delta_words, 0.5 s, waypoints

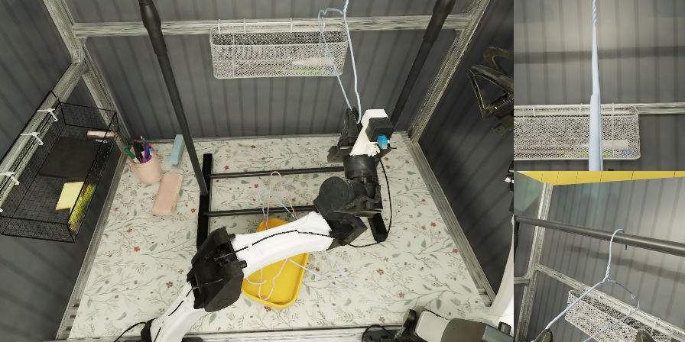R 325 246 398, -67 -35 66, 74 -16 66, 45. L 177 393 465, -5 -41 91, 100 4 7, 4. Camera 871, -2 77 64, 100 3 0

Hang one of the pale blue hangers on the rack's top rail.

R down 1 tipaway 0 open 1 L left 4 down 6 away 3 tipaway 2 cw 1 tipright 1 close 4
